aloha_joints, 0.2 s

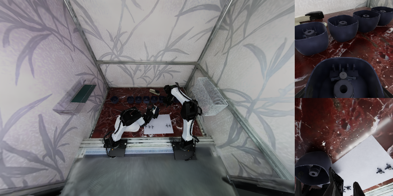R joints 17 120 107 -82 -7 58, 358 -167 125, -12 10 -99, -65 -76 0, 23. L joints -53 126 47 59 -23 -6, 349 -57 43, 83 -47 -31, -50 -87 -2, 84. Camera -140 32 867, 63 0 -78, 3 -100 2
[-0.918, 2.196, 0.824, 1.034, -0.394, -0.104, 0.90, 0.293, 2.099, 1.868, -1.434, -0.127, 1.006, 0.24]

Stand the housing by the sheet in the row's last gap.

[-0.916, 2.179, 0.820, 1.028, -0.374, -0.102, 0.83, 0.314, 2.119, 1.898, -1.450, -0.127, 1.035, 0.24]
